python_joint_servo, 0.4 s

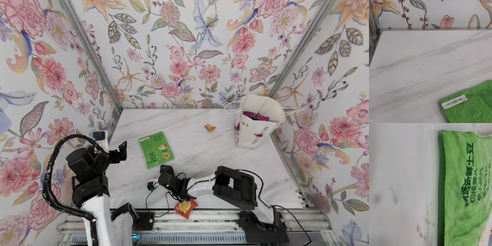R joints 73 129 70 24 34 -65, 247 181 20, 73 49 -48, 43 21 88, 25. L joints 32 40 40 -23 30 13, 267 375 259, 94 0 -34, 0 -100 0, 94. Camera -61 59 799, 64 0 -77, 0 -100 0
right.servo_j([1.273, 2.246, 1.214, 0.422, 0.593, -1.138])
right.gripper.move(0.025)
left.servo_j([0.557, 0.705, 0.697, -0.404, 0.516, 0.220])
left.gripper.move(0.094)

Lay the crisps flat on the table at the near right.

right.servo_j([1.247, 2.261, 1.274, 0.365, 0.570, -1.145])
right.gripper.move(0.026)
